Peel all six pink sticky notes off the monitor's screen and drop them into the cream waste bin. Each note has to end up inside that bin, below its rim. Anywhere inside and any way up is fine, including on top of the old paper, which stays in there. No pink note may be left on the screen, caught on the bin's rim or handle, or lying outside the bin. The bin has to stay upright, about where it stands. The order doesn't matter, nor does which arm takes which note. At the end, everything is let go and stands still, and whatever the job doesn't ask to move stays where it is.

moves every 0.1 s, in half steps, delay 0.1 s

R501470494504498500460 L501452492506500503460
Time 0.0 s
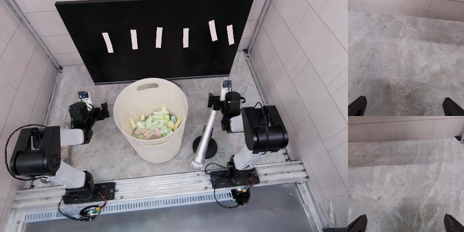C560 R555703399491539591600506507092 L404704385493546589599491512092

R501440488508498501460 L501404486514500505460
R501410484512496499467 L502358480521502508467
R504402482512496499487 L502340482525502508487
R504412482508494499493 L500348482519502510493
R501418484504494498500 L502360480515502509500
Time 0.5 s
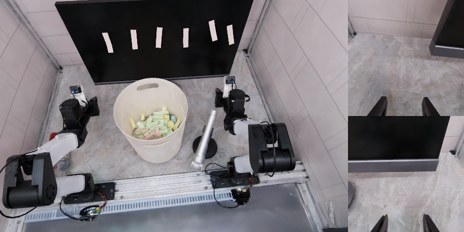C560 R555686396490530595599506509041 L404679381493532595599492510041

R499418484504494498500 L500366478513500509500
R500416482504494496500 L502364476513500509500
R502414482504494496500 L500360476513500509500
R502414482504494496500 L500356474515500511500
R502412482506494499500 L514358475515500511500
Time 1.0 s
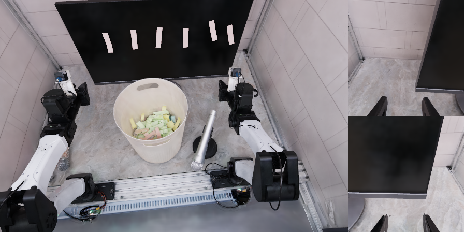C560 R555668393487524596599504512041 L404651378492519598600495509041

R500412480506492499500 L528360474515500511500
R500422482504494498500 L552392483511502509500
R499430484504494496500 L563422488509500507500
R499438486504494496500 L567446492506496505500
R501458490 L539464493504492504500
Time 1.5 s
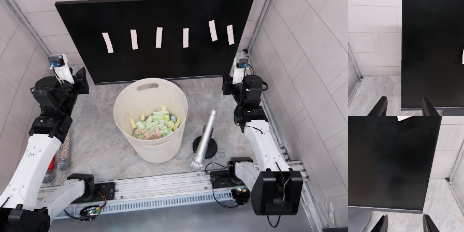C560 R556653391484519597599503516041 L417631376497511599600499503041

R501452490504496498500 L536470499504488502500
R499444488506496499500 L542476502504488502500
R499430486508496499500 L568476504504492500500
R499438488508496499500 L548474504506492499500
R501438486508496499500 L542470504508490497500
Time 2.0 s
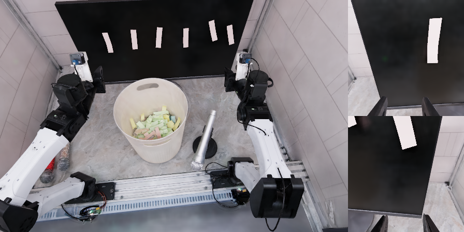C560 R555644389482516597598503518041 L433632377499513599600504501041

R501442486508496499500 L546466504510488495500
R501436486508496499500 L564460506513492493500
R499440486508496497500 L550462504513492493500
R499446488508498497500 L536462505511490491500
R499454488506498497500 L528460502511490489500
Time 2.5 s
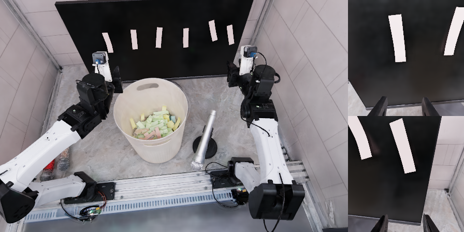C560 R556636388481513597598502519041 L444632378497514599600507502041

R501458490506498499500 L528458504511492489500
R501458490506498499500 L528464502511494491500
R501462490506498499500 L522468504509494491500
R501466492 L518468504509494491500
R501468492 L516468501509496491500
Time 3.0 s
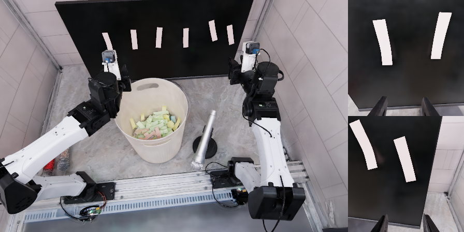C560 R556632387480512597598502520041 L450631378495513599600507504041

R501470492 L514468501509496491500
R501470492 L514468501509496491500
R501470492506498499500 L516468503509498491500
R503474494506500499500 L512470501509498491500
R503476494 L506470501509498491500
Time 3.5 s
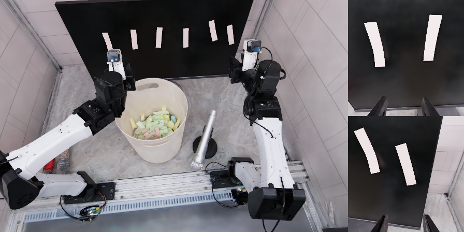C560 R556629386479511597598502521041 L454631379495512599600507505041

R501478494 L502472500509498491500
R501478494 L500472500507498491500
R501478494 L500474500507498491500
R501478494 L500474500507498491500
R500480496 L500478500507498493500
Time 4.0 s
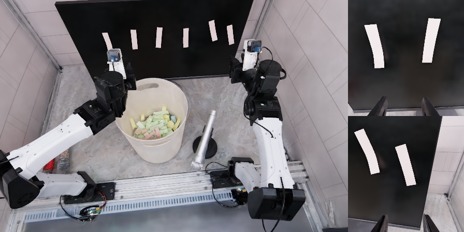C560 R556628386479511597598502521041 L454629379494510599600504505041

R500484496 L502484500505500494500
R500494500 L502492502
L502498502
hold
hold
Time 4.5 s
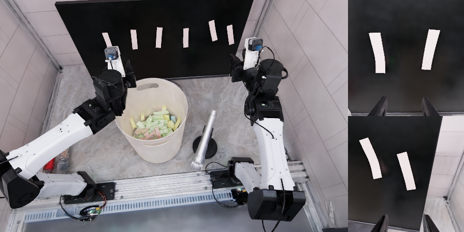C560 R556626385479509597598501521041 L454627379494508599600502506041

hold
L530500507499500506500
L559500513499498510500
L583498517501498512500
L561500513501496512500
L551498513503494514500
L553488513505492514500
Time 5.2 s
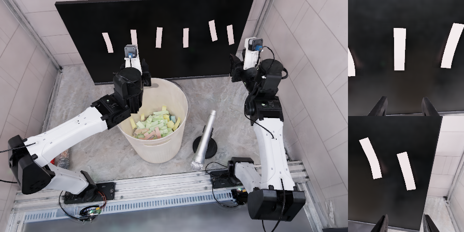C560 R556626385479509597598501521041 L468628382496508600600506504041

L569486516505494514500
L559494511503496514500
L548500526501494516500
L539498538501494514500
L540494544501494512500
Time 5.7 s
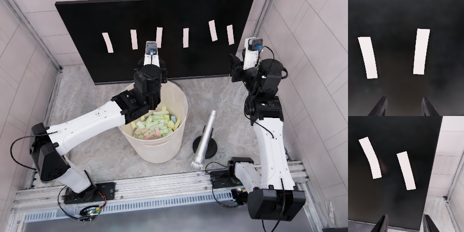C560 R556626386479509597598501521041 L482626386493505600599512506041

L529502533501496512500
L511504531499496512500
L497504532499496510500
L491500535499498508500
L489504535497498506500
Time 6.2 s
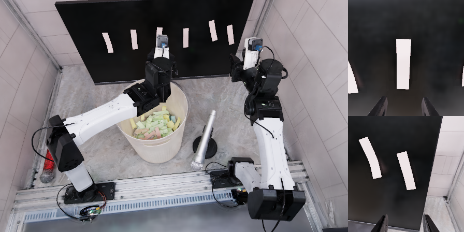C560 R556626386479509597598501521041 L486625393491504600599514508041

L495508530497500506500
L500508526497502508500
L502512524495502508500
L500512526495502508500
L500512524495502508500
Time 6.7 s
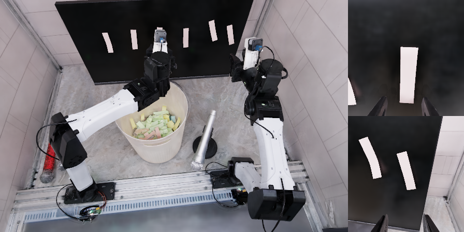C560 R556626386479509597598501521041 L485625397490503599599513509041

L498516518495502510500
L501518512495502510500
L501518510495502510500
L501516508495502510500
L501516508495502510500
L499516508495500510500
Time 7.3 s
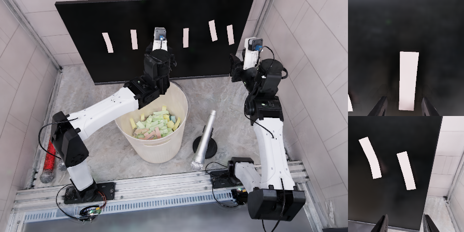C560 R556626386479509597598501521041 L485624398491503600599514509041

L499516508495500508500
L499512506495500506500
L500506502
hold
hold
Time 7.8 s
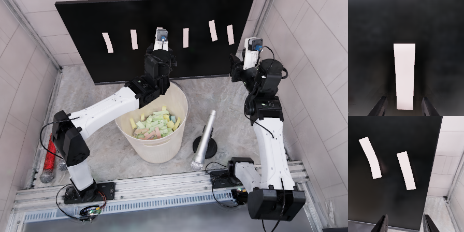C560 R556626386479509597598501521041 L485627399491505599598518508041

L500496498
hold
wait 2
L500498500502500498469
L500498500502500498469
L500498500502500498483
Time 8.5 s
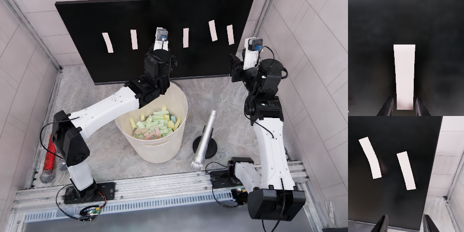C560 R556626386479509597598501521041 L485627399491505599598518508017

L500498500502500498493
L500498500502500498494
L500498500500500500494
L500496474
L502492450
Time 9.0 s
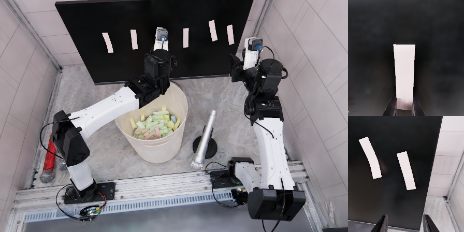C560 R556626386479509597598501521041 L485627399491505599598518508017

L497494423498504498490
L489490401496508496490
L479480420497504494490
L465484425495504491490
L461504424489508493490
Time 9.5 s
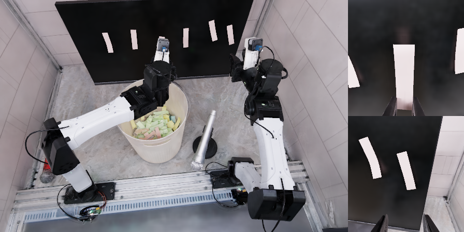C560 R556626386479509597598501521041 L486625386497506600599516502017

L457528414482512496490
L470522429484512497490
L472520427484514495490
L473528425482516496490
L470540411478518498490
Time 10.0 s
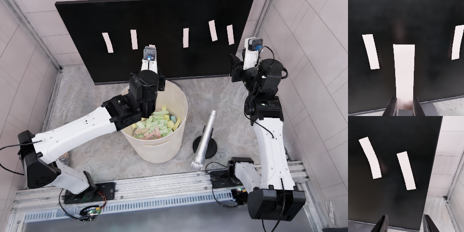C560 R556626386479509597598501521041 L480627372504513599599512494017

L474532429482514498490
L472530429482514496490
L469538425480516498490
L467544417478518500490
L470534429482514500490
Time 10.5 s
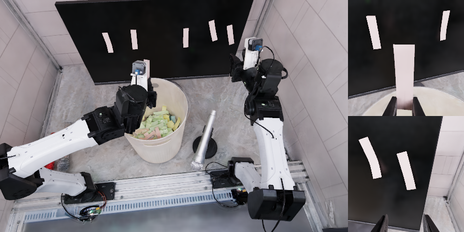C560 R556626386479509597598501521040 L476630358517521596598507482017

L471530439484512499490
L477536448484510503490
L478540450486510505490
L478534456488508503490
L477532464488506503490
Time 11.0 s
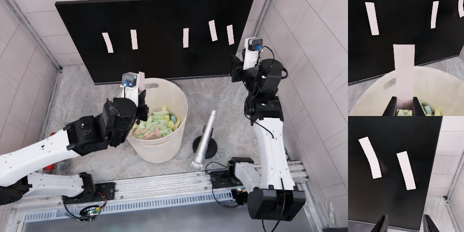C560 R556627386479509597598501521040 L473631348525526593596503474017

L479528470490504503490
L482524472490504503490
L484526473492504503490
L482524474492502503490
L480524474492502503490
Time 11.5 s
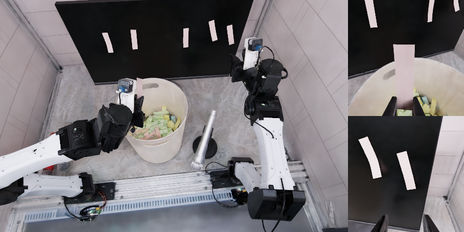C560 R556627386479509597598501521040 L472633344528529592596501471017

L482520480494502503490
L483518486495500506490
L485518491495500506490
L487518491495500506490
L489518493
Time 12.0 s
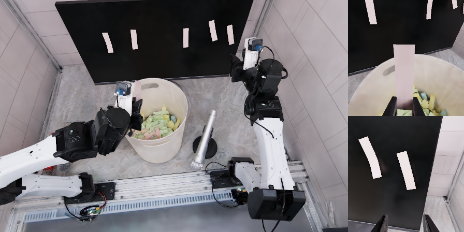C560 R556627386479509597598501521040 L471633342529530591595501470017

L489516493
L491514493
L492508495
L496504498
hold
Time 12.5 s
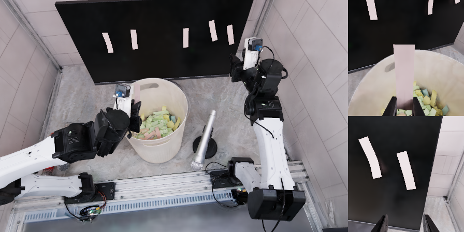C560 R556627386479509597598501521040 L470635341528532590595502470017

hold
hold
hold
L500500500500500500524
L500500500500498500524
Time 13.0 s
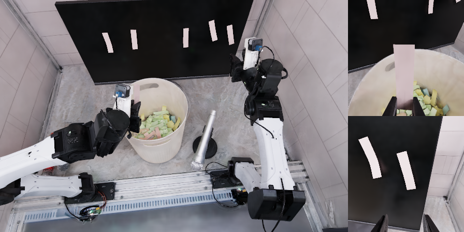C560 R556627386479509597598501521040 L469635341528533590595502470022

L500500500500498500518
hold
hold
hold
L497492532508492501500
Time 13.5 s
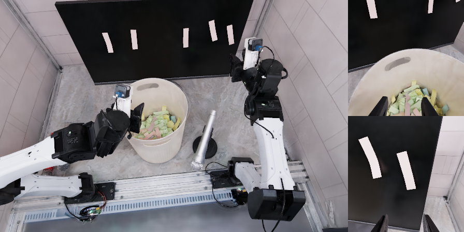C560 R556627386479509597598501521040 L470636341528533590595502470039

L494486562514484501500
L493482580516480501500
L496478588520480504500
L498472590522482502500
L498470586522482502500
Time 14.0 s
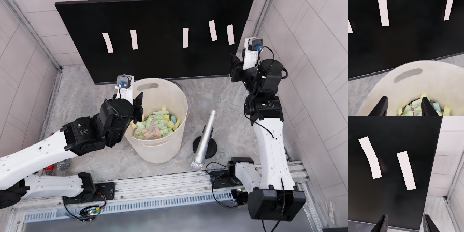C560 R556627386479509597598501521040 L467635353517528595598505481039

L498468588524482500500
L500466590524482500500
L496462588524482500500
L494458590524482500500
L494450590526482498500
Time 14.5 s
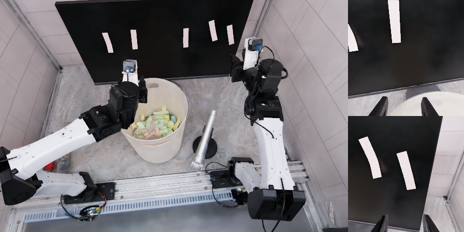C560 R556627386479509597598501521040 L466635372501519598599511497039

L492442588526482496500
L493442582525486494500
L491446574521492494500
L492450564518494496500
L498456544514500495500
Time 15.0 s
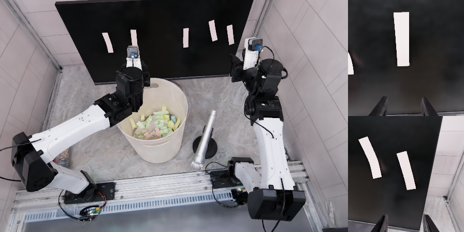C560 R556627386479509597598501521040 L464632386491511599599512508039

L505464537512502497500
L505470535510504497500
L505472537508504497500
L503474534506504497500
L505474531506506497500
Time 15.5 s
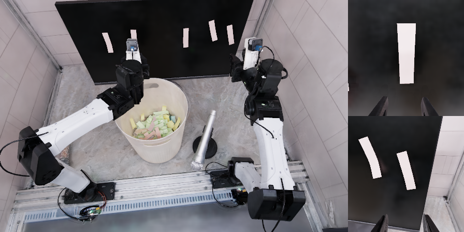C560 R556627386479509597598501521040 L463631392489508599599511511039

L504474526506506497500
L504478526506506499500
L505480529506504499500
L506480525506504499500
L506478519506504499500
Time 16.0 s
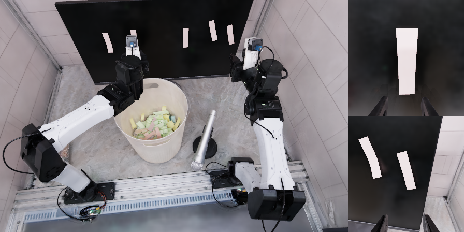C560 R556627386479509597598501521040 L463631396489508599599511510039

L505476512506504499500
L503474510508504497500
L503476510506504499500
L503478510506504499500
L503480508506504499500
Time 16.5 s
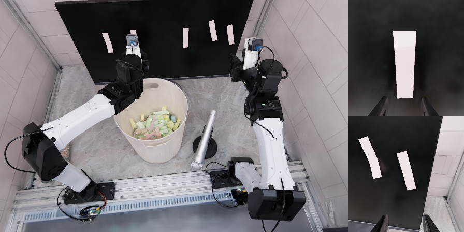C560 R556627386479509597598501521040 L463629397490507599599511509039

L503486506
L504494502
hold
hold
hold
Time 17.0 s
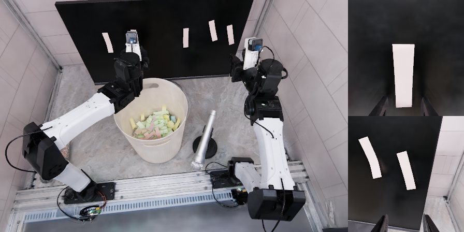C560 R556627386479509597598501521040 L464628398491505600599510508039

hold
L498502500500498500470
L498500500500498500470
L498502500500498500484
L500502500500500500493
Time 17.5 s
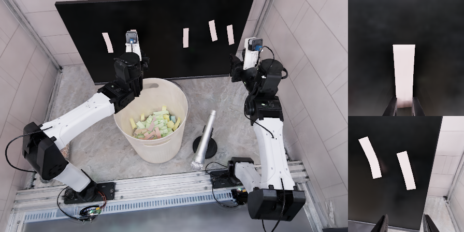C560 R556627386479509597598501521040 L464628398491505600599510508017

L500502500500500500493
L500502500500500500493
R500502504501502490500 L502498478
R499504510504506482500 L504494454
R501506516504510474500 L504496430496502500490
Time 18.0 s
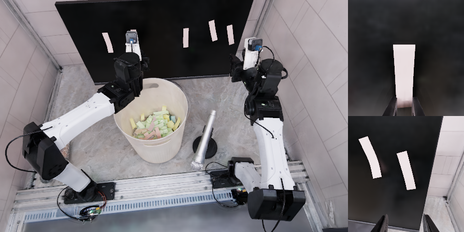C560 R556627386480509598598498520040 L464628397491505599599510508017

R500504518507512470500 L504496410494506499490
R506502521509512471500 L499502400490510497490
R508502521508514473500 L493514399486512497490
R508502521506512476500 L495528403482514498490
R504498524508510479500 L498540405478516500490
